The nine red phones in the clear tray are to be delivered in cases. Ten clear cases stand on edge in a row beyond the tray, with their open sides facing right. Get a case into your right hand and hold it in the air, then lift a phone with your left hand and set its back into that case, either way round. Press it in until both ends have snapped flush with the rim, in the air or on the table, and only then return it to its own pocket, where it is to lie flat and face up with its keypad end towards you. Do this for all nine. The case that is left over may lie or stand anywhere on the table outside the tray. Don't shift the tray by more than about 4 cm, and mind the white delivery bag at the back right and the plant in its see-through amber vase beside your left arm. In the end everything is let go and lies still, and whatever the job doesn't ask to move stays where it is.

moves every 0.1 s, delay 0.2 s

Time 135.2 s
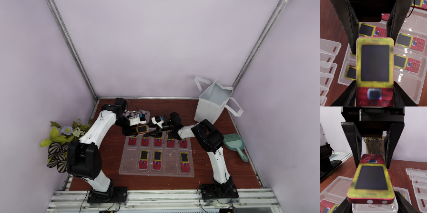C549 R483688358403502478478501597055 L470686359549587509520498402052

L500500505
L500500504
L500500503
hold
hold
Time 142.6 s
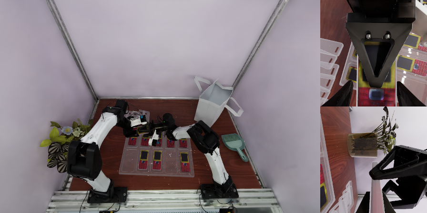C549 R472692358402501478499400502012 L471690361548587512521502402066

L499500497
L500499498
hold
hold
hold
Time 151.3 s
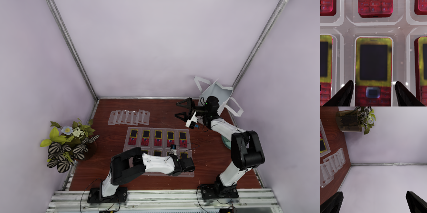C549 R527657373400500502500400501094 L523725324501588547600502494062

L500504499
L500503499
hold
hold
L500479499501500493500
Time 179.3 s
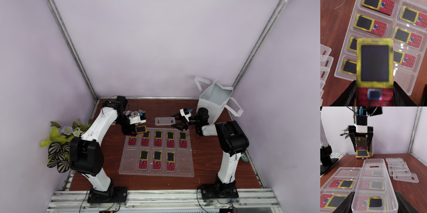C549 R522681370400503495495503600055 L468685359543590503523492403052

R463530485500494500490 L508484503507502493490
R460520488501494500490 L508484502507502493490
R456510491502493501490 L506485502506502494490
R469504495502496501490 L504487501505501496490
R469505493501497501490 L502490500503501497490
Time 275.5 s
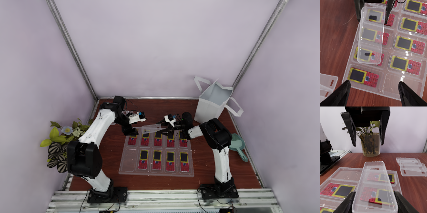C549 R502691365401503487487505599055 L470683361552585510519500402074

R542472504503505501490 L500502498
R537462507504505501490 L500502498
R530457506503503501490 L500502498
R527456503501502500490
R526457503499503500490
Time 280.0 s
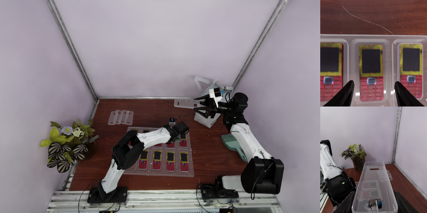C549 R546629362401501515515502599054 L524714364508587548600494494062

L501507503503498502500
L501506503503498502500
L501506503503498502500
L501506503503498502500
L501505503502498501500
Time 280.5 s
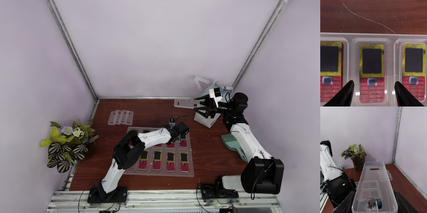C549 R546629362401501515515502599054 L524715364507588548600495495062

L502502503
L502498503
L502497503
L502498501
hold
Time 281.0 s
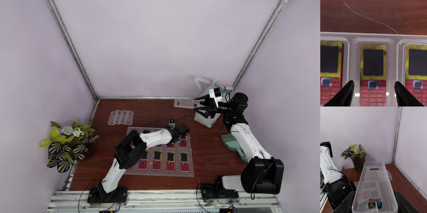C549 R546629362401501515515502599054 L524717364505587549600497497062

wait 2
L500507499499501502500
L500514498498501503500
L498521497497501505500
L496525496496501506500
L496521497497500505500
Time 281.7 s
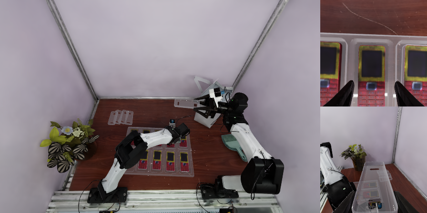C549 R546629362401501515515502599054 L525718364504587549600497497062

L496515498498500504500
L496511498498500503500
L497510497498500502500
L497513497497501503500
L497515496497501503500
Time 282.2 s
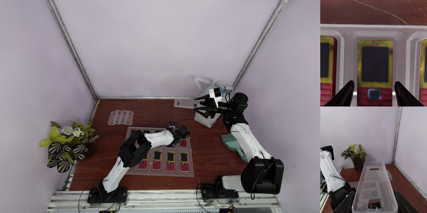C549 R546629362401501515515502599054 L524725364500588547600502497062

L497514496497501503490
L497513495497501502490
L495513495496501503460
L493512495496500503460
L493512495496500503460
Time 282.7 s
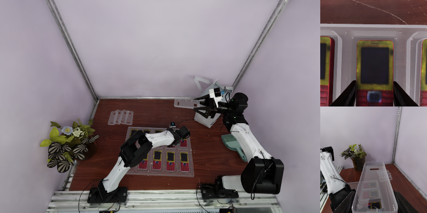C549 R546629362401501515515502599054 L524726364500588547600502497052

L493513495496500503460
L493512495496500503460
L496497496498501500490
L499482498500501497490
L501469498502501494490
L503454499503504493490
L505440500504507492490
L507435503506508491490
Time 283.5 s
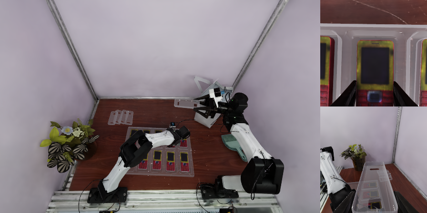C549 R546629362401501515515502599054 L524725364500588547600502496052

L501434503506515493490
L493435504505520495490
L479441502504524497490
L466448501504525499490
L472461499503521499490
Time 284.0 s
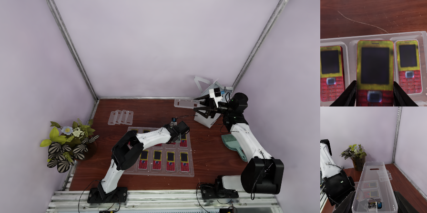C549 R546629362401501515515502599054 L524710364511587548598497483052

L475463498504522499490
L475463497504524498490
L477466496504521498490
L474461498505522497490
L473459497505524497490
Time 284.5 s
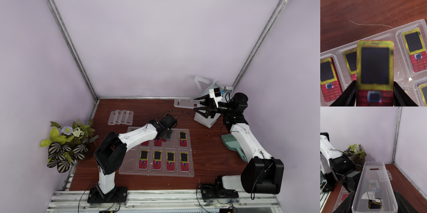C549 R546629362401501515515502599054 L511702363519588542592499460052

L476466495504521497490
L473465494505522497490
L472465492505525498490
L477469491504522498490
R494513507500498500490 L477468492505521498490
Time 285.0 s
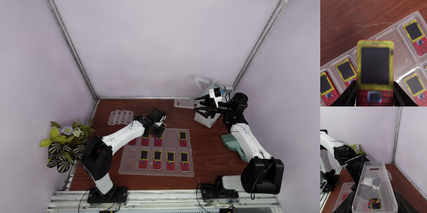C549 R546629362401501515515502599054 L500694364528588538581499442052

R488525513500497500490 L480469491504521497490
R484535520499496500490 L477467491505522497490
R486530517499497500490 L483468493505517496490
R484528514501497500490 L485464493506518496490
R482528511504496500490 L485461494507519495490
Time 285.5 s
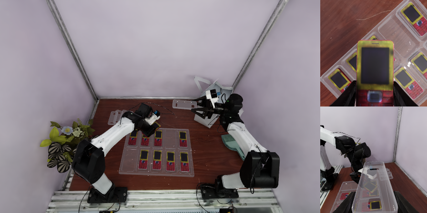C549 R544637366401502513513505599054 L489690363533590529568499427052

R478535513504495499490 L479459494507521495490
R483529511502496499490 L484463494507517495490
R483530509503497500490 L485464491507518495490
R482531506504496500490 L484464490507520496490
R477539506503495500490 L478462490507521496490
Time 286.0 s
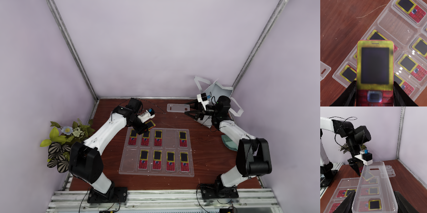C549 R538648371400502508508505600054 L481684363538590523555498417052

R482530505502496500490 L484465492507517496490
R482529502503497500490 L488474490505518496490
R482530500504496500490 L489481488504519496490
R477538499503495500490 L486483490504520496490
R482532500502496500490 L491485492504517496490
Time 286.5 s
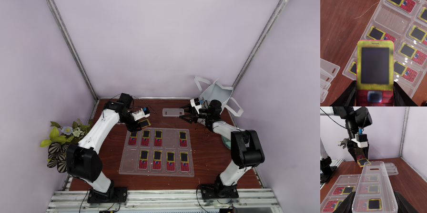C549 R532661372400502504504504600054 L473678362541589518540500408052

R482532497502497500490 L498496492504514496490
R482531494504496500490 L504506493504512496490
R478538492504495500490 L505515494503510495490
R482532493502496500490 L504510497504508495490
R480530492502496500490 L505500501505505495490
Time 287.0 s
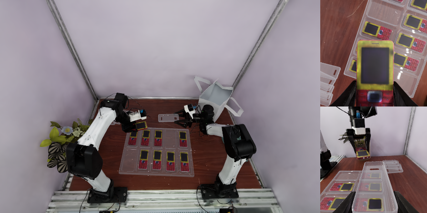C549 R526673371400503499499504600054 L469680360543590511526500403052

R476527490504495500490 L505492503506504494490
R469532488504493500490 L505490502505503494490
R476526490502495500490 L505490500504502495490
R472518492502495501490 L504491499504502495490
R466508494503494501490 L503491499504501496490
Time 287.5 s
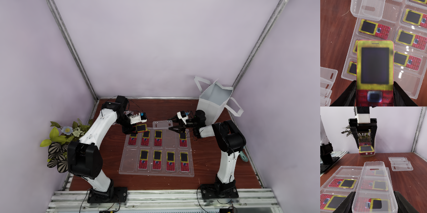C549 R518686367400503492492504600054 L469683360544589510522500402052

R456508493503492502490 L502492499503501497490
R464506495502493501490 L501491499503501498490
R465505495501495501490 L501493499
R464503494500495501490 L500495499
R458502494500495501490 L500498500
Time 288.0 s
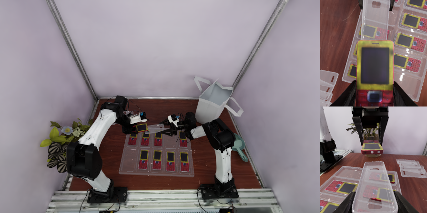C549 R505689363401503484484501599054 L470682360547588511520501402052

R464504493499495500490
R470503494498498499490
R475503497497499499490
R476502498497500499490
R477502497
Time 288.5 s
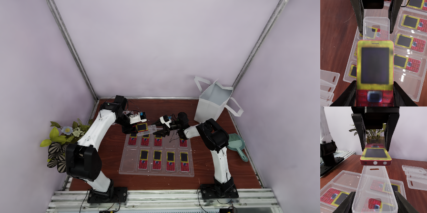C549 R494688360402501478478499598054 L471681360548587512520503402052

R480504498497500498490
R483505499497500498490
R484505499497500498490
R485505498
R485505498
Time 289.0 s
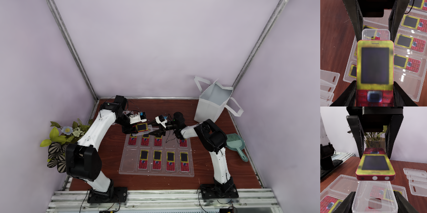C549 R488687358402501479478499598054 L471681360548587512520503402052

R485504498
R488505499
R490506499
R492507499
R493507499
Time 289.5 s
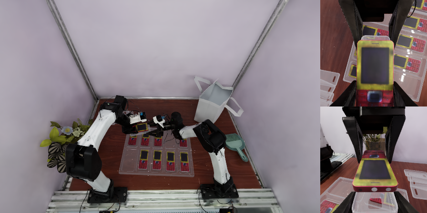C549 R484686358402502479479500598054 L471681360548587512520503402052

R493507499
R493507499
R494506499
R497503499
hold
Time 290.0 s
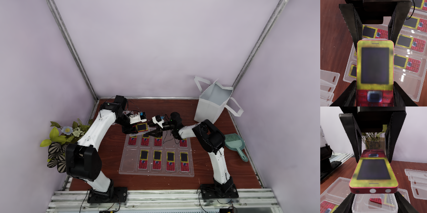C549 R483687358402502479479501598054 L471681360548587512520503402052

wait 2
L501504500500500499490
L501507500501500498490
L502510500501500497490
L502513498500500496490
L503510498501500495490
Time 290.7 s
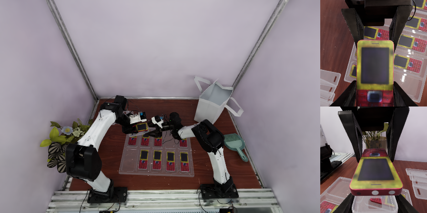C549 R483688358402502478478502598054 L471682361548587513520503402052

L504508499502500494490
L504504499502500495490
L503499499502500495490
L503497498502500496490
L502497498501500496490
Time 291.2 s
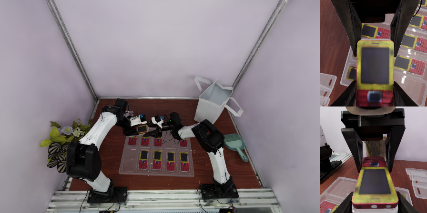C549 R483688358402503478478502598054 L471687360549586512520503402052

L502497497501500496490
L502497497501500497490
L501497497
L501497498
hold
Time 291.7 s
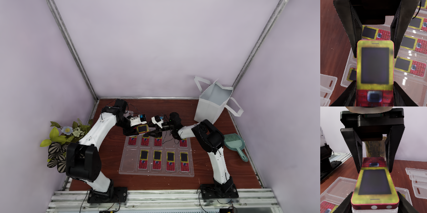C549 R483688358402503479479502598054 L471687361551585514520504402052

hold
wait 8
L500502499
L500503499
L500503499499500500521
L500502500500500500521
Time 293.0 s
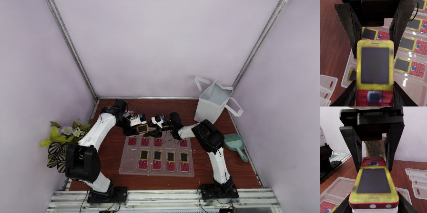C549 R483688358402502478478502598054 L472686360552584514520504402052

L500501500500500500519
hold
hold
hold
L500507501
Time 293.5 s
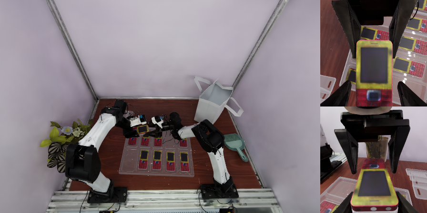C549 R483688358402502478478501598054 L472687360552584513520503402071

L500514501
L500514501
L500510503
L501503505502500500460
L501501504502500500460
L501501501500500499460
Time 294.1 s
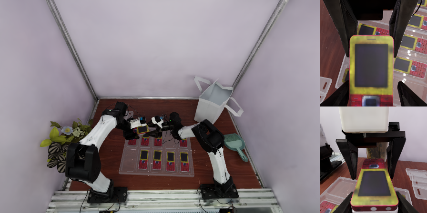C549 R483688357403502478478501597054 L471691359552585513520503402063

L501501501500500500460
L501501501500501500460
L501501501500500500460
R500500501500500500527
R500500501500500500527
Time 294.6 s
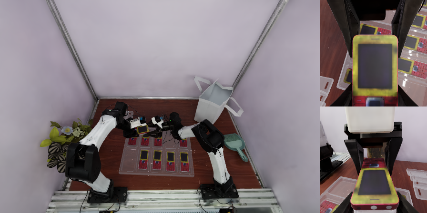C549 R483688357403502477477501597054 L471691360552585514521503402052

R500500501500500500523
hold
hold
hold
R500501499522499505500
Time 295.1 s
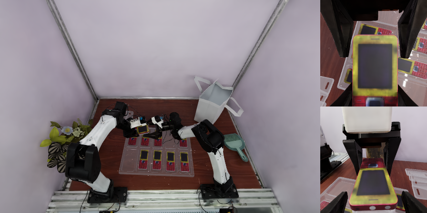C549 R482688358402502478478501598080 L471691360552584514521504402052

R500501499544499510500
R500501499562499514500
R501502499571499516500
R501503499576499516500
R500503499578499517500
R500504499579499517500
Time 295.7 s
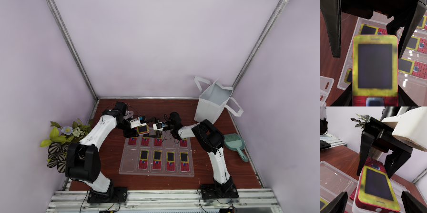C549 R482688358402501479482446582080 L471691360552584514521504402052

R500504499579499517500
R492505497558499511470
R485505496536499505470
R483506495518499500484
R482509493508500497500
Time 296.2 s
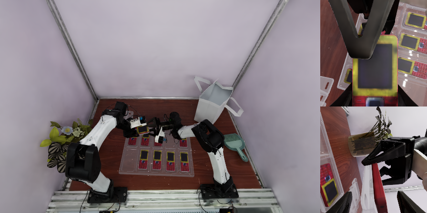C549 R481689360402499478498401511059 L471691360552585514521504402052

R485512495503501496500
R487511496501501496500
R488509497500501496500
R489509497499501496500
R491510497498501496500
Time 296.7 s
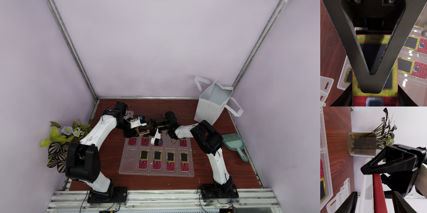C549 R475689358403502478499400497051 L471691360552585514521503402052

R494510498498500497490
R496510498498500497490
R497509498498500497494
R498510498497500497500
R498510497497499497500
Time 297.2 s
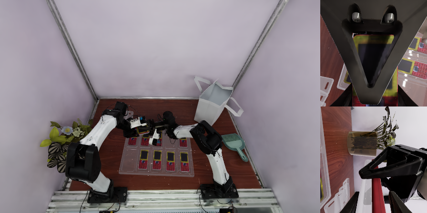C549 R473689358402503479498400496041 L471691360552585514521503402052

R498509497498499498500
R498508497498499498483
R498507498498499498483
R499504499499500499491
R500503500
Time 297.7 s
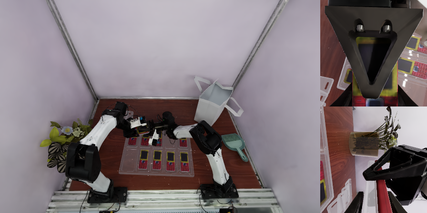C549 R473691358402504479496400497029 L471691360551585514521503402052

R500503500
R500502500
R500502499 L500499500500501499515
R500502500 L500499500500501499515
R500502500 L501499499500501499514
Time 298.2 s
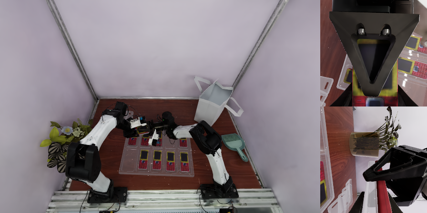C549 R473691358402505478496400497025 L471691360551585514521503402052

R501499500
R501495500
R501495500
R501495500501500501476 L500497500
R501495500501500501476 L499494500
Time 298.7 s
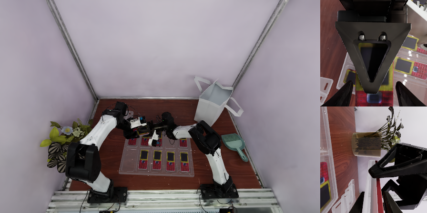C549 R473693358403506479494400499024 L472691360552584514521503402066

R501495500501500501489 L499494500
R501495500501500501489 L499495500
R501495500501500501489 L499496501
R501496500 L499496500
R501496500 L499496501
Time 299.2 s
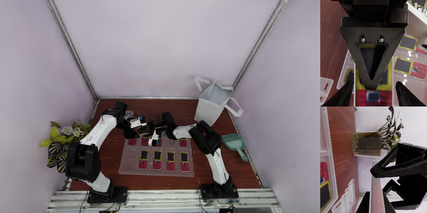C549 R473693358402506479494400499012 L472691360552584513520503402066

R501496500 L499496501
R501496500 L499497501
R501496500
R501496500
R500496500
R500496500
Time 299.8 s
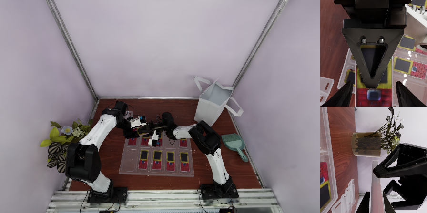C549 R473693358402506479494400499012 L472690360552584513520503402066

R500497500
R500498500
hold
hold
hold
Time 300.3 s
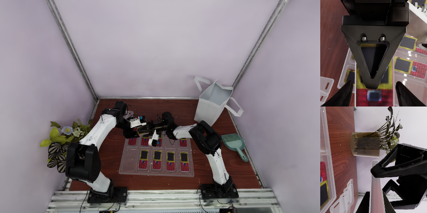C549 R473692358402505479495400498012 L472690360552584513520503402066

L500500500501500500460
L500500500500500500460
L500500500500500500460
L500500500500500500460
L500500500500500500460
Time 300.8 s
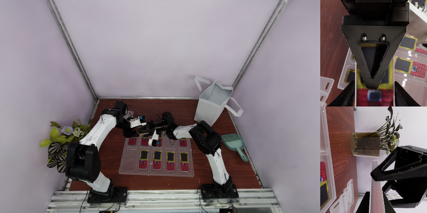C549 R473692358402505479495400498012 L471690360552584513520503402056

R500500500500500500539
R500500500500500500539
R500500500500500500529
hold
hold
